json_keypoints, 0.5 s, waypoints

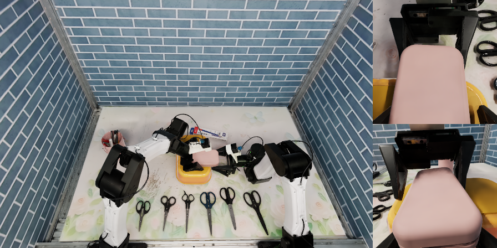R 351 -69 66, 4 100 -3, 100 -4 -2, 74. L 344 -3 89, -3 -73 -68, -100 3 1, 87. Camera -118 78 887, 64 -2 -77, -1 -100 2
{"right": {"points": [346.3, -188.9, 69.2, 304.0, -67.2, 67.3, 397.5, -70.8, 65.1]}, "left": {"points": [346.9, 84.5, 170.2, 290.3, -2.0, 89.0, 397.3, -4.9, 88.1]}}

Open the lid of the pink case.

{"right": {"points": [345.9, -189.2, 69.1, 307.3, -67.0, 67.3, 397.0, -71.7, 64.9]}, "left": {"points": [344.6, 83.3, 194.0, 285.6, -2.9, 114.0, 393.4, -7.4, 112.2]}}
